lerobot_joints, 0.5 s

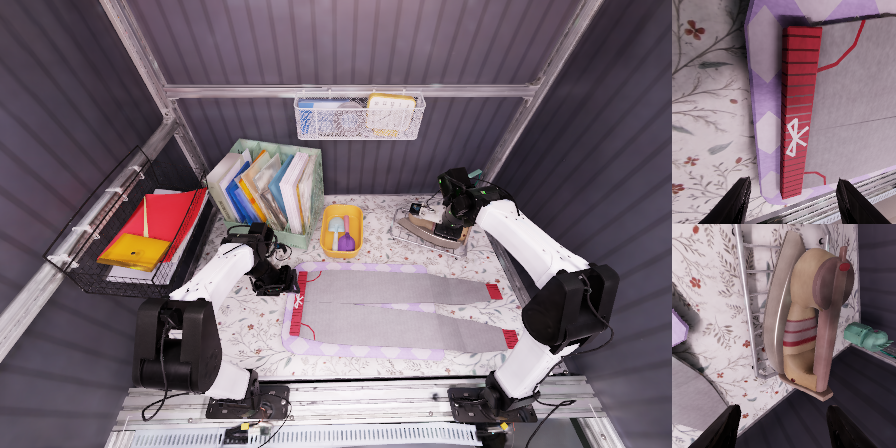R joints 13 106 98 -57 18 -59, 444 -253 195, 45 -20 -87, 81 -33 49, 59. L joints -3 89 62 -63 19 -1, 261 232 103, -3 -34 -94, -2 -94 34, 60. Camera -44 80 798, 63 1 -78, 1 -100 0
{"right_j1.pos": 13.2, "right_j2.pos": 105.7, "right_j3.pos": 98.1, "right_j4.pos": -57.3, "right_j5.pos": 17.5, "right_j6.pos": -58.6, "right_grip.pos": 68, "left_j1.pos": -3.2, "left_j2.pos": 89.0, "left_j3.pos": 62.4, "left_j4.pos": -62.7, "left_j5.pos": 19.2, "left_j6.pos": -1.2, "left_grip.pos": 70}

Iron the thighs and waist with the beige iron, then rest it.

{"done": true}
